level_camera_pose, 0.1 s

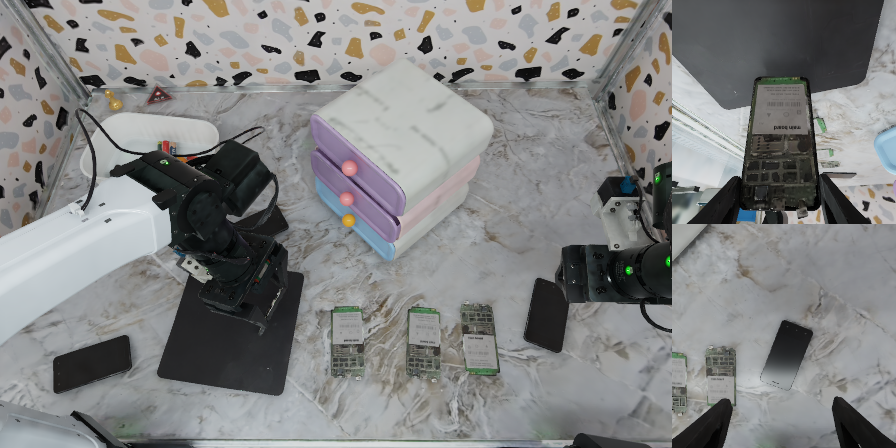R 329 539 223, 2 94 33, 100 -1 -2, 72. L -101 574 206, 34 92 -18, 40 3 91, 56. Camera 697, -1 87 50, 100 2 0
R582635306502594533600499498072 L475644301534592482540503591056

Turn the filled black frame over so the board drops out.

L471644302551581473545501589016
